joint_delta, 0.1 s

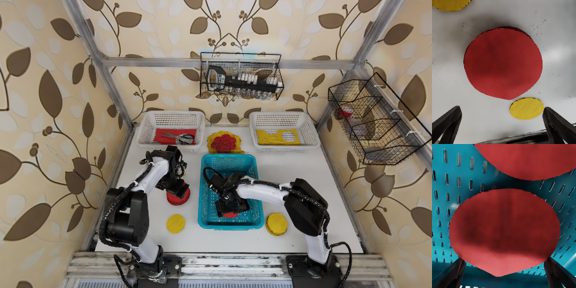R joints 55 118 83 -57 -1 42, 205 1 26, -5 -2 -100, 23 -97 1, 88. L joints -10 95 69 -67 -1 14, 274 259 85, -5 2 -100, -42 -91 0, 92. Camera -99 76 900, 62 -1 -79, -1 -100 0

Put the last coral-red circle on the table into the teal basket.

R506504500501497508496 L500500500500500500501
